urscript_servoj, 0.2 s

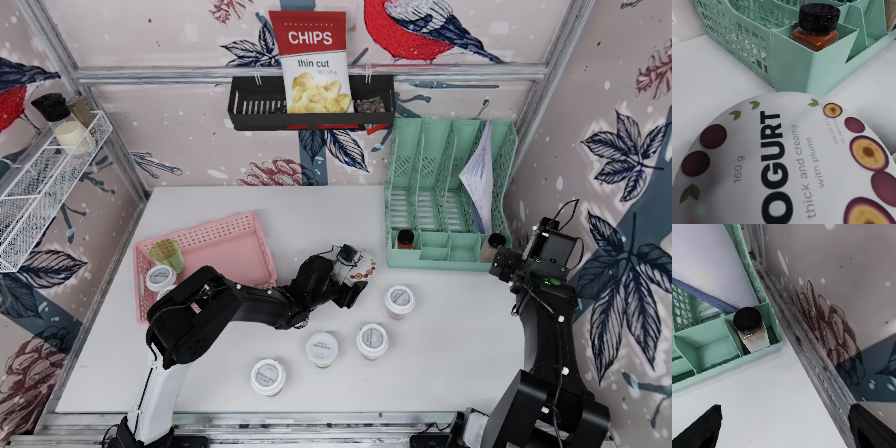R joints -27 72 53 -22 1 0, 331 -471 187, 66 -34 -67, -45 -89 0, 85. L joints -45 125 66 32 1 0, 394 -101 50, 61 -64 -46, -72 -69 0, 68. Camera -124 -59 875, 64 0 -76, 0 -100 -1
servoj([-0.4689, 1.2550, 0.9227, -0.3837, 0.0166, -0.0016]) # right
rq_move(2) # right
servoj([-0.7835, 2.1850, 1.1581, 0.5587, 0.0122, 0.0027]) # left
rq_move(53) # left

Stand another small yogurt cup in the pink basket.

rq_move(1) # right
servoj([-0.7250, 1.8898, 1.0500, 0.4240, -0.0446, -0.0258]) # left
rq_move(64) # left
